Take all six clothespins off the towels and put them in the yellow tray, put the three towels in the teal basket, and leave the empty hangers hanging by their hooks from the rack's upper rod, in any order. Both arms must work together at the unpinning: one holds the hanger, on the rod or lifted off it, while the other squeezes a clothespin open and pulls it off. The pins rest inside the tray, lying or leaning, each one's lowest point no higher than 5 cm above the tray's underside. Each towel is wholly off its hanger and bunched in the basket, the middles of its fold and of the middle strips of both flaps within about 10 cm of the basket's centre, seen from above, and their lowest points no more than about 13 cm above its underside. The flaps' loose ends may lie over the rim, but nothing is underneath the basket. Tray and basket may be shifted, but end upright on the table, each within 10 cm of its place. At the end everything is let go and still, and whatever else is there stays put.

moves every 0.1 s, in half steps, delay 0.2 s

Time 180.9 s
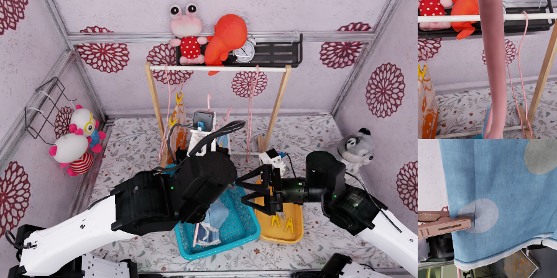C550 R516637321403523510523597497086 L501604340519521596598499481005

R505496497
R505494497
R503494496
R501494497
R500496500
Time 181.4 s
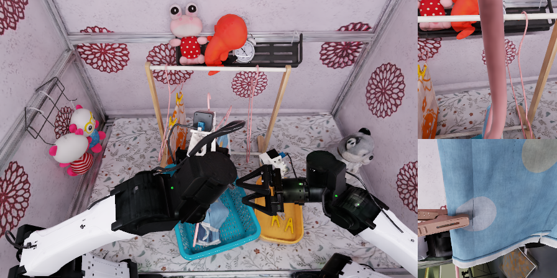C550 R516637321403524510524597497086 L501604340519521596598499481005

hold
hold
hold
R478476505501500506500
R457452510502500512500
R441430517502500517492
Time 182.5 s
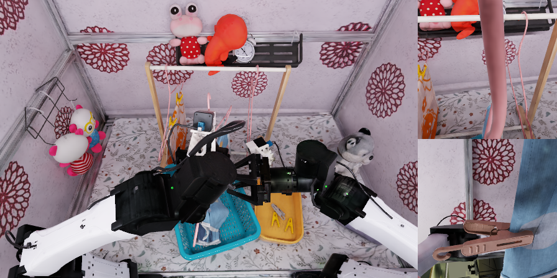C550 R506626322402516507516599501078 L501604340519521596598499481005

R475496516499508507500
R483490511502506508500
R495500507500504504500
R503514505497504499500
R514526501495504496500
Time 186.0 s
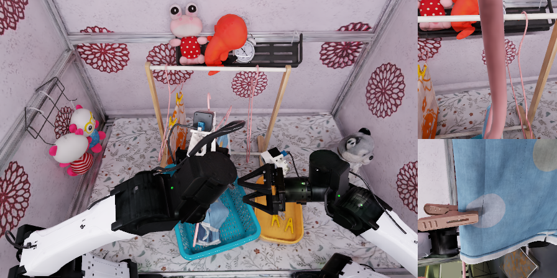C550 R517635320403523510523597499086 L501604340519521596598499481005

R500504500
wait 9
R485488502501498506500
R472472504503496514500
R461456508504496520505
R454444507506496527505
R452436508507496528505
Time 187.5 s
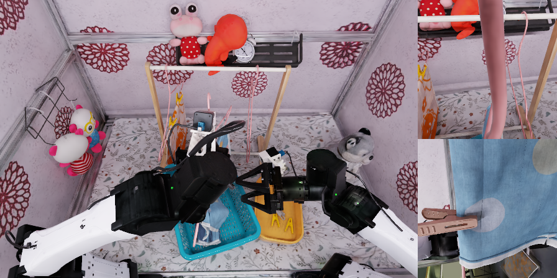C550 R515635321403521509521598498087 L501604340519521596598499481005

R454428512508498532500
R467440511506500524500
R482450508506502519500
R480462509505502513500
R469470510506502511500
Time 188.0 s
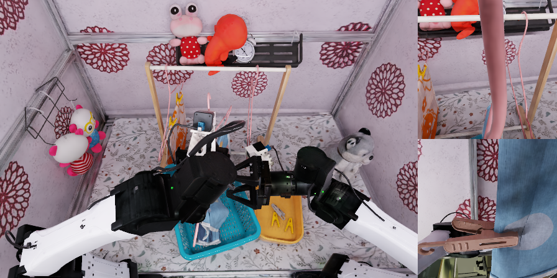C550 R507629322401510505510599500092 L501604340519521596598499481005

R461478512505502509500
R462478514505504509500
R468470513506506511500
R479462512507506512500
R482460510506504511500
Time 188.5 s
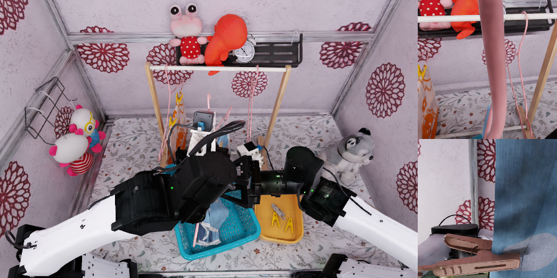C550 R502631323401510504510599500092 L501604340519521596598499481005

R482462510506504511500
R478466510506504511500
R477472508505504509500
R478472510505504509500
R483472507502504508500
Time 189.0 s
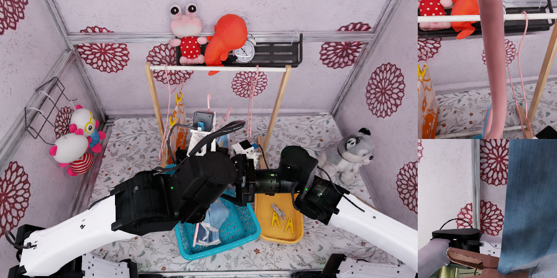C550 R499630324400509505509600501092 L501604340519521596598499481005

R488472507502504508500
R492470507502504508500
R494470506502504508500
R494470506504502507500
R494470506504502507500
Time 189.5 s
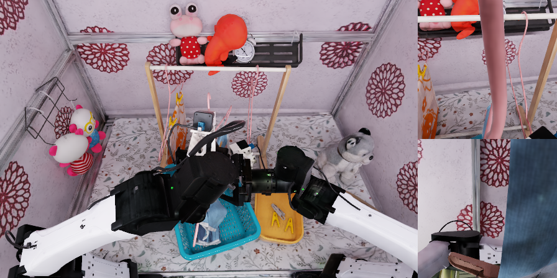C550 R497631325400509505509600501092 L501604340519521596598499481005

R493474504504502507500
R496482502503502505500
R498492501
R500494500
R500494500
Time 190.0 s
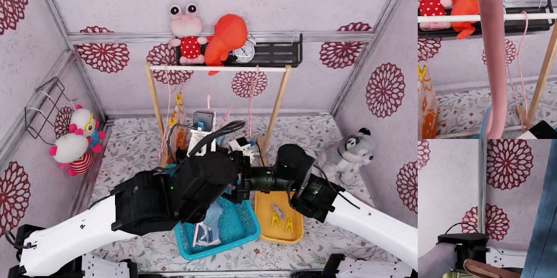C550 R496628325400506506506600502092 L501604340519521596598499481005

R500494500
R500494500
R500494500
R500494500
R500496500
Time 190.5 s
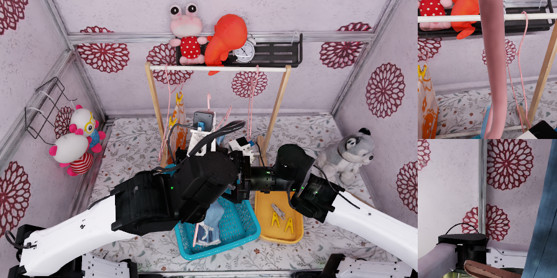C550 R496628325400506506506600502092 L501604340519521596598499481005

R500496500
hold
hold
hold
hold
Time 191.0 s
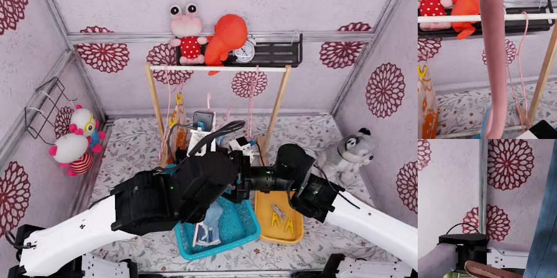C550 R496627325400506506506600502092 L501604340519521596598499481005

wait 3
R502506499
R504512500
R506518499
R508526498
R519538497494500494500
R527540494494500489500
R535544490491502484500
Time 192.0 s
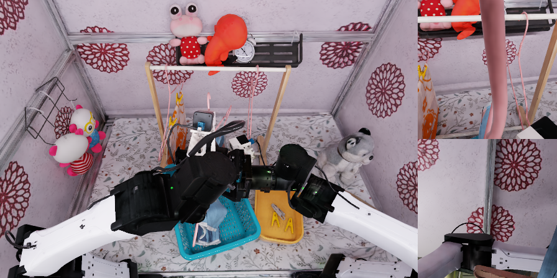C550 R496625325400502506502600505092 L501604340519521596598499481005

R540548489489504481500
R543558490489504476500
R544568492488502475500
R535584497484504470495
R528594496483504468495
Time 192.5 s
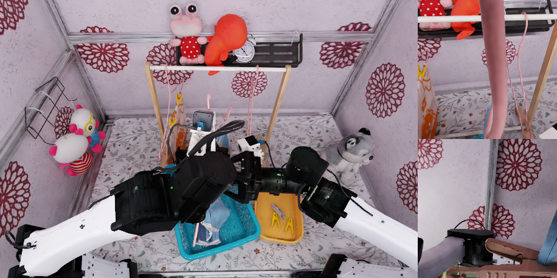C550 R501624323400502508503600507092 L501604340519521596598498481005

R517598498483502468495
R511598499483502468500
R510600501484502470500
R512602500484502470500
R513604502485502474500
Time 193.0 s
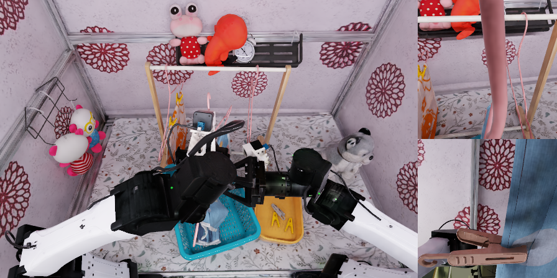C550 R504629323401511510511599505086 L501604340519521596598498481005

R512600500485502476500
R512592500487502480500
R509580500489500483500
R511564499491500487500
R511554499492500490500
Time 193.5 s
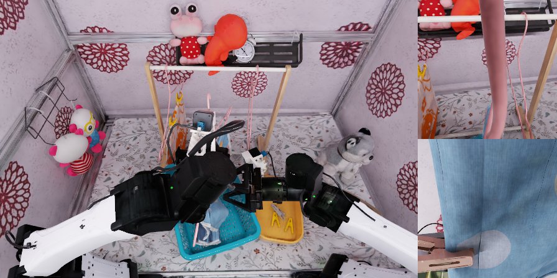C550 R505639323402518510519598501086 L501604340519521596598498481005

R522542495492500490500
R535536490492500490500
R553524484492500490500
R564524479491498489500
R560532476488496486500
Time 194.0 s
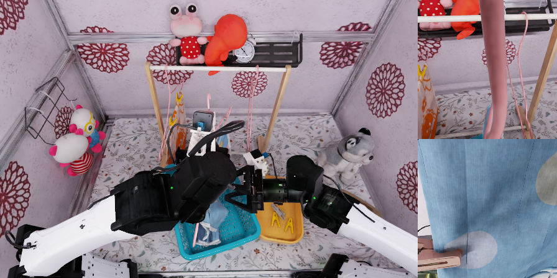C550 R507640324402518512518598502086 L501604340519521596598499481005

R548540476484494484500
R529524477481494483500
R516500480482494485500
R509498484486494487500
R508514486487496489500
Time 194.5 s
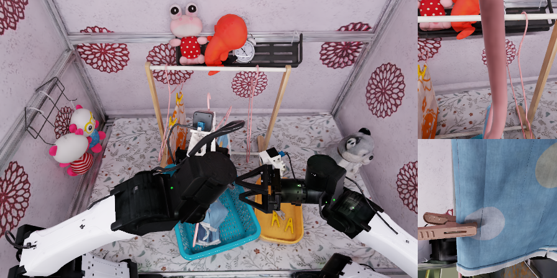C550 R515635322402518513518598503086 L501604340519521596598499481005

R508544489485496485500
R507552492482496485500
R507548492483496486500
R505546493486496487500
R506542494487498489500
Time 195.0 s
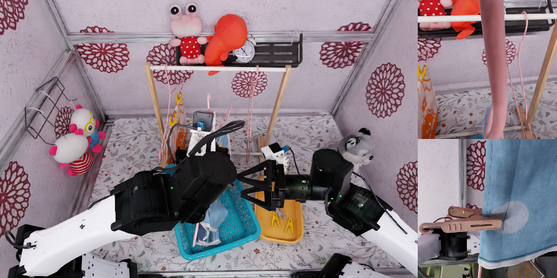C550 R516630321402517512518598503086 L501604340519521596598499481005

R505536497490498490500
R504528498492500493500
R502512499
R500504500
hold
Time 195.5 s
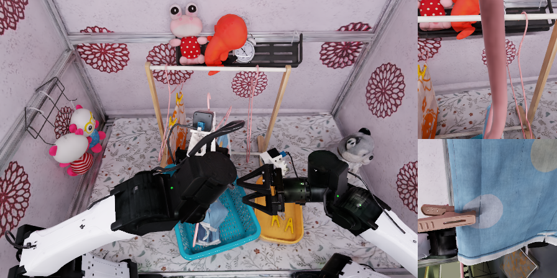C550 R516636320403523510523597498086 L501604340519521596598499481005

R500496500
R500496500
hold
hold
R500496500
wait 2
R500496500
R486480503502498508500
R472466504504496516500
R461452508504496520504
R452446508506494524500
R452442508505494525505
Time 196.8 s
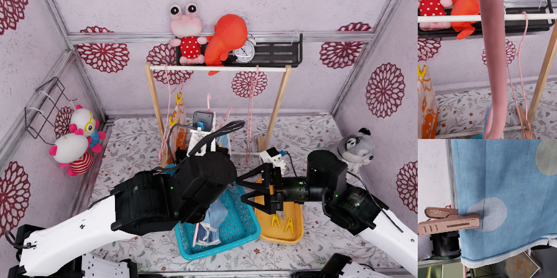C550 R515634321403520510520598499087 L501604340519521596598499481005

R453434510507496528500
R468442508505498522500
R481452503507500517500
R478466505506502511500
R468476508504502507500
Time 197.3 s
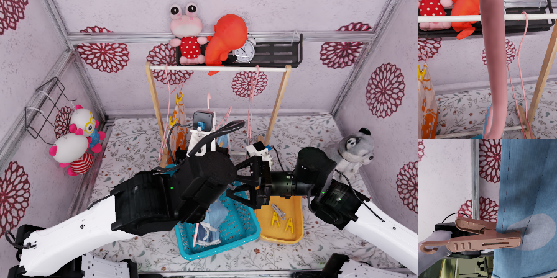C550 R507629322401509505509600500092 L501604340519521596598499481005

R457484513503502505500
R455486518503504505500
R455484518503504505500
R455480518504504507500
R469484515504504507500
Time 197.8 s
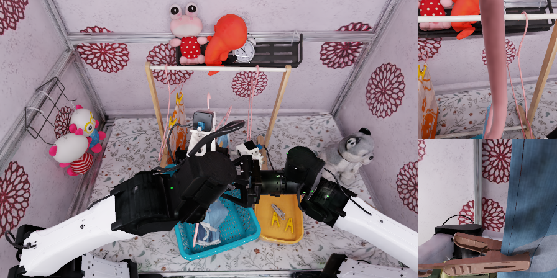C550 R501630323400508504508600501092 L501604340519521596598499481005

R481492511504504507500
R493498508503504505500
R494508506502504504500
R497514504
R504510503498504496500
